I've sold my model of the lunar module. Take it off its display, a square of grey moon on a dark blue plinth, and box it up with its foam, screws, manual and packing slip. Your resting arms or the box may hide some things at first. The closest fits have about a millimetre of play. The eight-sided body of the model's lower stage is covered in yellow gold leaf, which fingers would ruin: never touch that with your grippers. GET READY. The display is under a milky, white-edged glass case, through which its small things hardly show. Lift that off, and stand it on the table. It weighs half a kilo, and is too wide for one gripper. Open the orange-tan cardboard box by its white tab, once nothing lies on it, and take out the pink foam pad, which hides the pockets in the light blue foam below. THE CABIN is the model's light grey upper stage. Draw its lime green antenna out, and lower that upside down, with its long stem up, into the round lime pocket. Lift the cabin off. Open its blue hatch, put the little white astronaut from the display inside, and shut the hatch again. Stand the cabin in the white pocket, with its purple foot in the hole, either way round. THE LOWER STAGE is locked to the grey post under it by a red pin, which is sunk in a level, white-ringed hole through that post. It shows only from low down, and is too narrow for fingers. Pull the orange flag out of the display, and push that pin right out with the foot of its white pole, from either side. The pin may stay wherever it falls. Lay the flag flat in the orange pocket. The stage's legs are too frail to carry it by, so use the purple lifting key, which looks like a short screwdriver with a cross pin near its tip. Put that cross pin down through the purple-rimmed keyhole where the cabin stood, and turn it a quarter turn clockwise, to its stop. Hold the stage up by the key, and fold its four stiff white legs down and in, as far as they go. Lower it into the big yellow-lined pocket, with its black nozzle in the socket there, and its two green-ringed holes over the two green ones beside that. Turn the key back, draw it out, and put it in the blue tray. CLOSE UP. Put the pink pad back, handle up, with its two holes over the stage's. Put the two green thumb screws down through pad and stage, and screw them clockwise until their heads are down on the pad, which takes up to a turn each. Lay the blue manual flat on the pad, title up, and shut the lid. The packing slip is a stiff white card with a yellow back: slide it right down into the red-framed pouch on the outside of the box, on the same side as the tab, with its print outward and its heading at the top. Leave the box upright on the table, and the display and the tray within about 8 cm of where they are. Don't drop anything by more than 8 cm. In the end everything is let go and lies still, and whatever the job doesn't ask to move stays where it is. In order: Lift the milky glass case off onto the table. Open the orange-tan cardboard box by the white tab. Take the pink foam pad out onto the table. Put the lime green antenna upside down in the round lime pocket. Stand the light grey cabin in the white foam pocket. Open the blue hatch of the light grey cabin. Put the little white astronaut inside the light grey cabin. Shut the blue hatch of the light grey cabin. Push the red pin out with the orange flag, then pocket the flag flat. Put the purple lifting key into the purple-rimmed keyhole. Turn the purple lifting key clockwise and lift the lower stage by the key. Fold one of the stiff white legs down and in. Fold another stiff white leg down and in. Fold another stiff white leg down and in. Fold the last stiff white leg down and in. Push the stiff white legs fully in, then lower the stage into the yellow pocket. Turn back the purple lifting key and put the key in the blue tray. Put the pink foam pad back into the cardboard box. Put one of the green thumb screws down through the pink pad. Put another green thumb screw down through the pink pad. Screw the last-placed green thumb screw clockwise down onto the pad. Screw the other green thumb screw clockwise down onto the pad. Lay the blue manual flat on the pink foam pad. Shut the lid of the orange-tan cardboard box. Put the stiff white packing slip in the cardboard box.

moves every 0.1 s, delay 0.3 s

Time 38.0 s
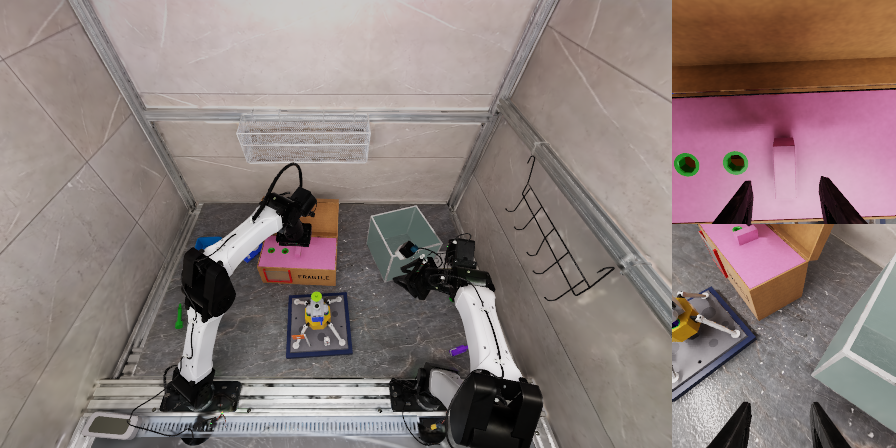C550 R546675354439564547562501579041 L471689391502597526600500495045

L501498500
L501498500
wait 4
L501505500500500500495
L501509500501500500495
L501513500
L501512499
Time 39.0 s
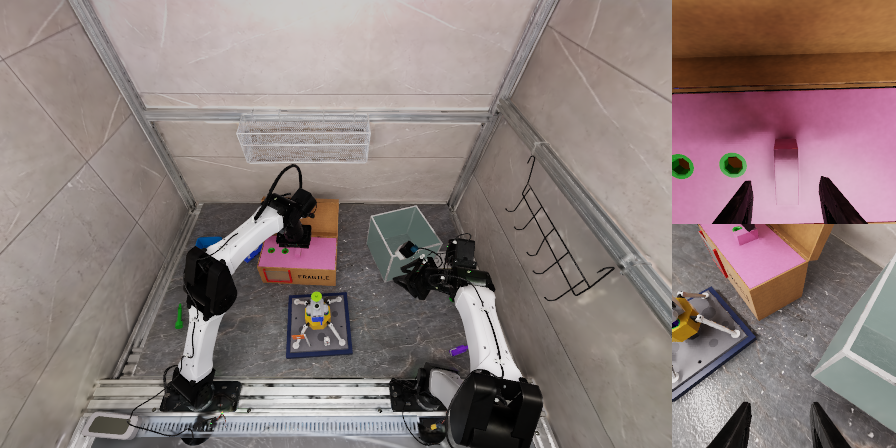C550 R546675354439564547562501579041 L471690391502597523600499496044

L501508500
L501506500
L500509499
L500509498
L500506500
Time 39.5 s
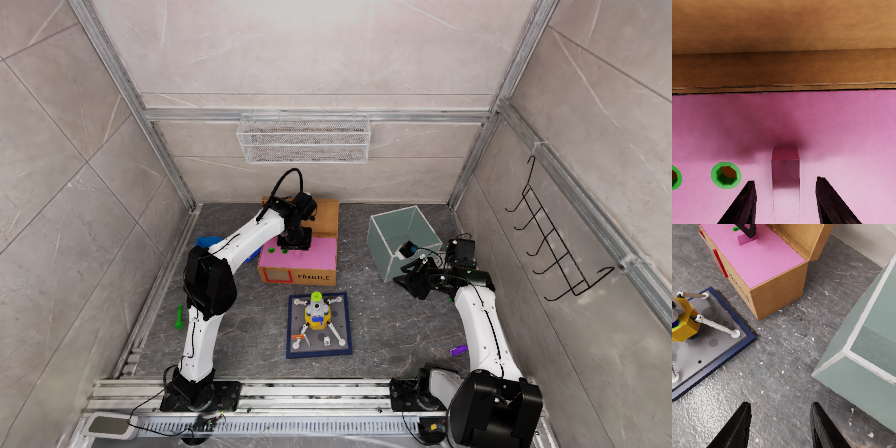C550 R546675354439564547562501579041 L471694391501597523600499496040

L500502500
hold
L500498499
L500498498
L499498498
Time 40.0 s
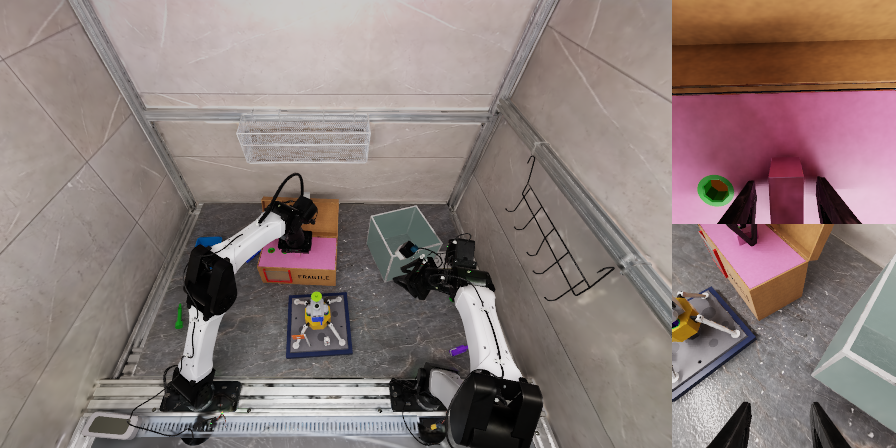C550 R546675354439564547562501579041 L471698391501597523600500496040

L499498498
L498498499
L498498498
L499498499
L499498500
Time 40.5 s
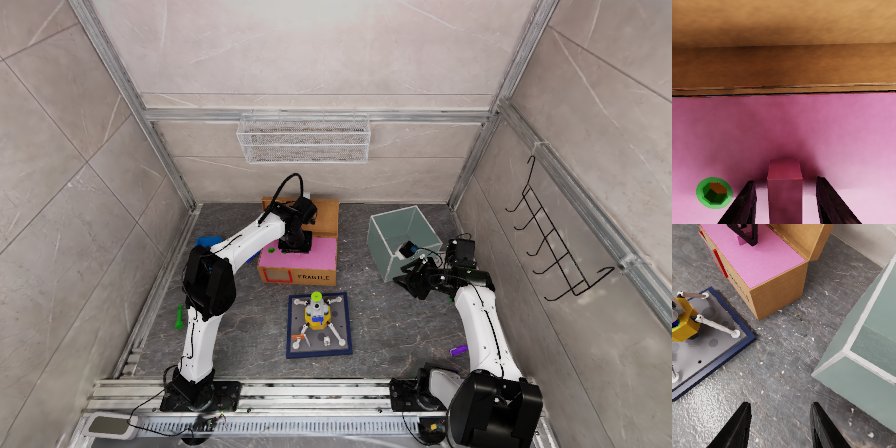C550 R546675354439564547562501579041 L471698391502597524600499496040

L499498500
L499498500
L499498500
hold
hold
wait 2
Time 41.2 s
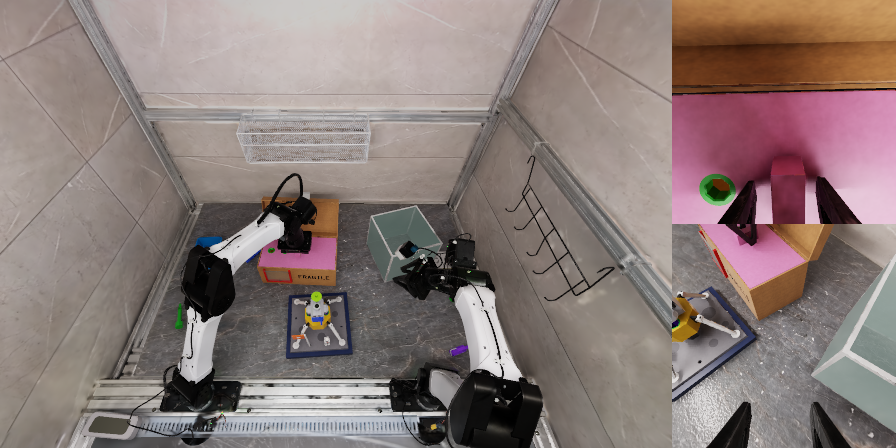C550 R546675354439564547562501579041 L471698391502597524600499496040

L500500500500500500494
L500500500500500500494
L500500500500500500488
L501500500500500500488
L500500500500500500488
L500500500500500500488
L501500500500500500488
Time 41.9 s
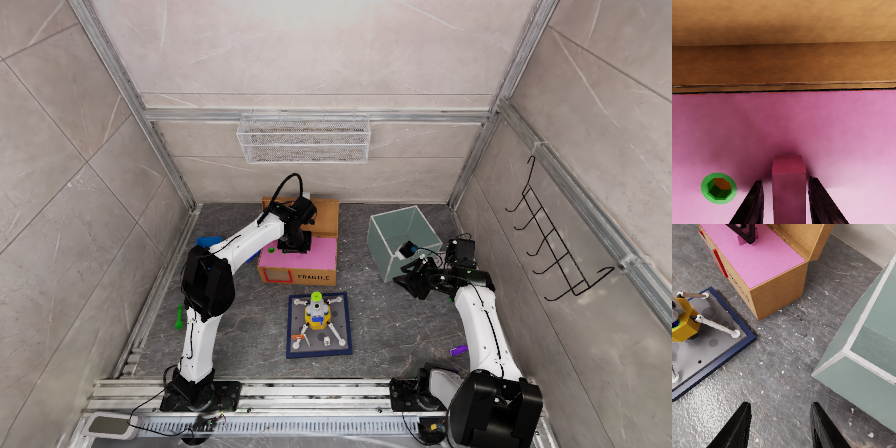C550 R546675354439564547562501579041 L470698391501597524600499497028

L500500500500500500490
L500500501500500500494
L500500500500500500494
L500500500500500500494
L500500500500500500504
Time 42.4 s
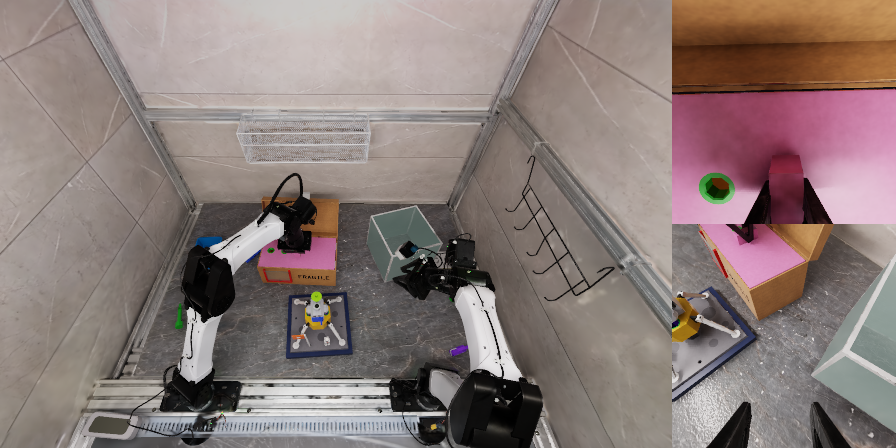C550 R546676354439564547562501579041 L471698391501597524600499496018

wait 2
L500493500
L500486500
L500480500
L500476501
L496480497
L492484493498499500500
L481491484497499499500
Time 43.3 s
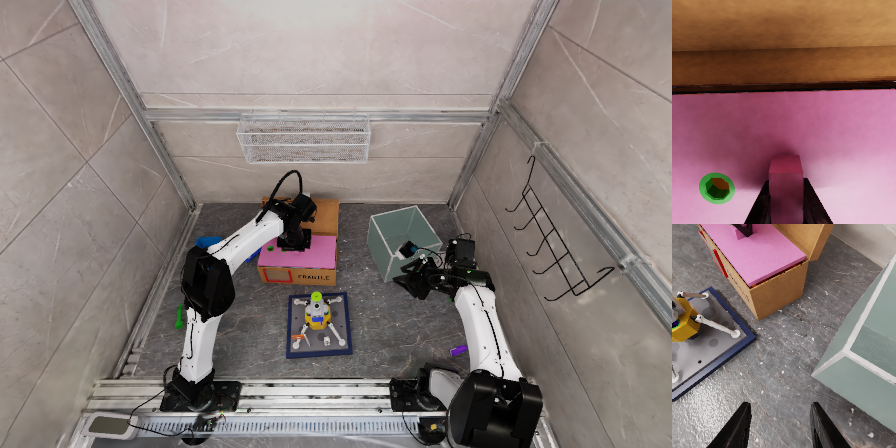C550 R546676354439564547562501579041 L471694391502597524600499496018

L473491477496498497500
L475492479497498496500
L474492483499498494500
L475497482499499494500
L471501477499499494500
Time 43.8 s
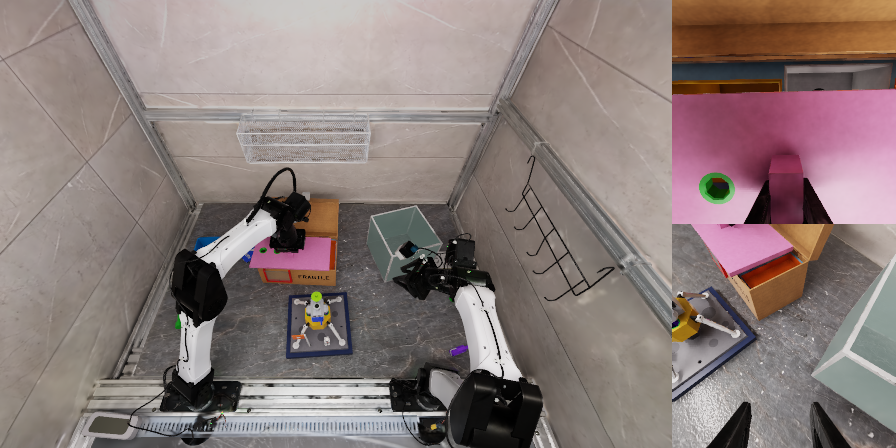C550 R546676354439564547562501579041 L465689385500598521600500498018

L481499486500500494500
L482497488502501493500
L481498488503501493500
L473501481503501494500
L480498487503501495500
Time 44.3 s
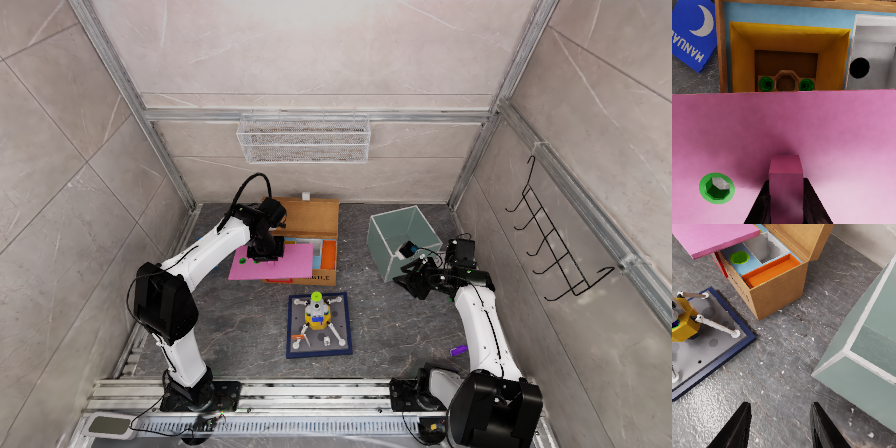C550 R546676354439564547562501579041 L452687375502598519600497504018

L483500487505502495500
L483504485505503496500
L476509477504503497500
L483504485504503497500
L487508486504504498500
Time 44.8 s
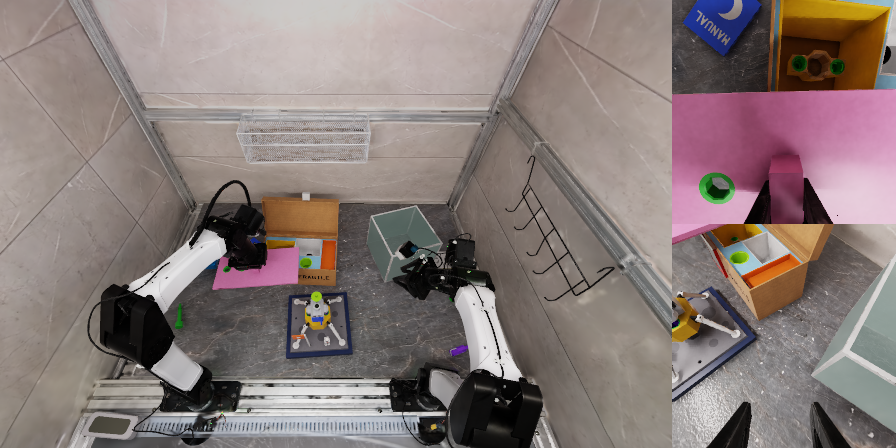C550 R546676354439564547562501579041 L441687367505597522600493506018

L489515484504505499500
L484522477503505500500
L488516484503504500500
L491517489503504500500
L493523490503504501500
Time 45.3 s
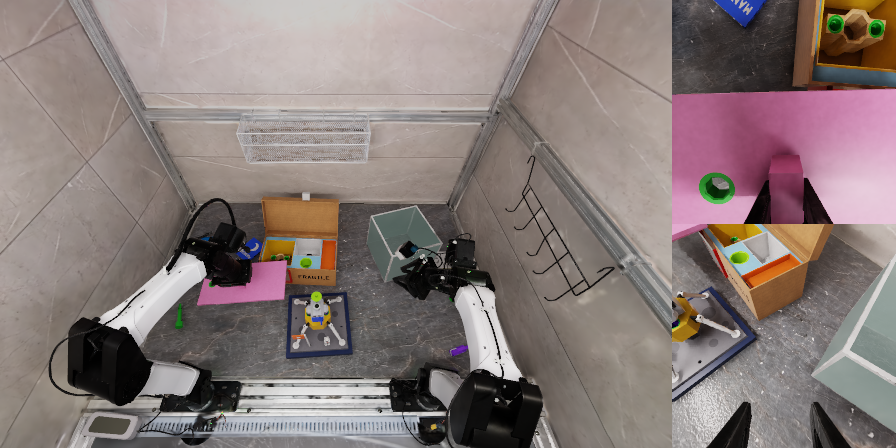C550 R546676354439564547562501579041 L432691355505597524600493506018

L489533484501503502500
L491524490502503502500
L492523494502502502500
L492526496503501502500
L493526496
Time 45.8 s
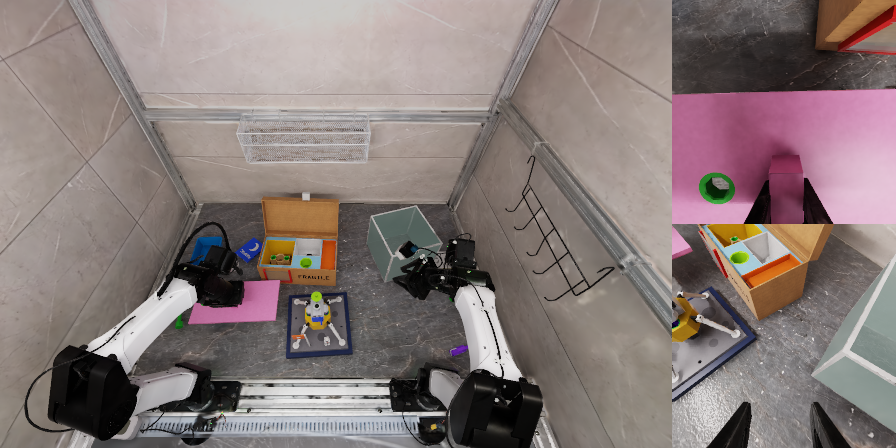C550 R546676354439564547562501579041 L426700345503597523600496504018

L493526495501500502500
L494522499503499501500
L495517502503499501500
L496517501
L497515503
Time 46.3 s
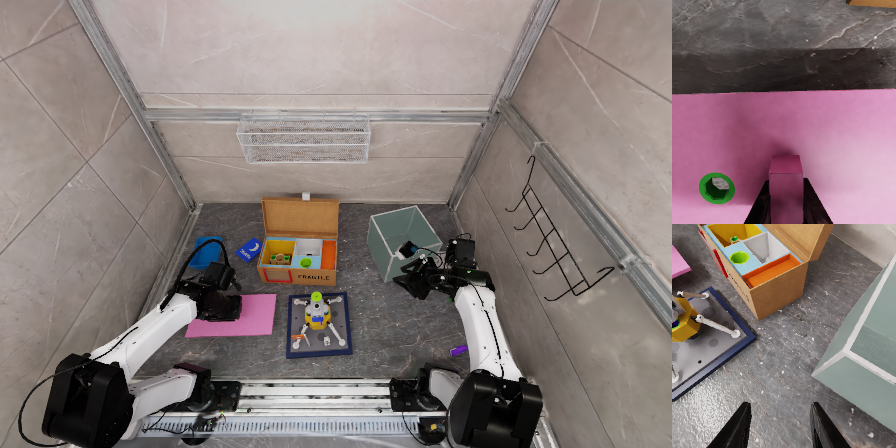C550 R546676354439564547562501579041 L423710339500598522600499504018

L497514503
L498513504502500500500
L500512506
L500512506
L500514504
